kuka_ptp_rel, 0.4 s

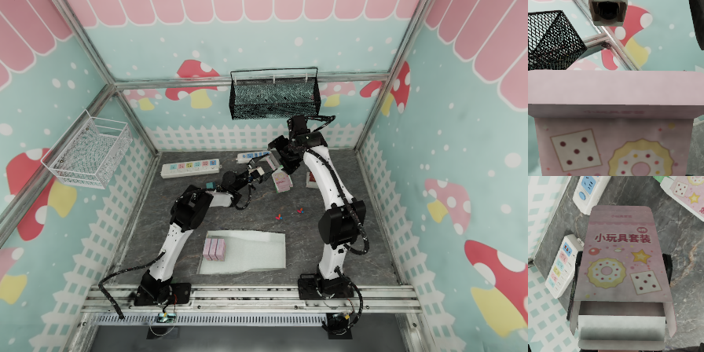R joints 13 104 111 -63 -19 66, 423 -146 267, 44 43 -79, -58 -53 -62, 92. L joints -35 145 91 80 30 28, 468 -120 194, 36 -86 37, -60 -51 -62, 65. Camera -152 -93 922, 60 0 -80, -3 -100 -2

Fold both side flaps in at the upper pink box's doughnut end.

R: PTP_REL {A1 -0.11, A2 0.51, A3 -0.05, A4 0.63, A5 -0.03, A6 0.50}
R: GRIP(92.8)
L: GRIP(60.1)
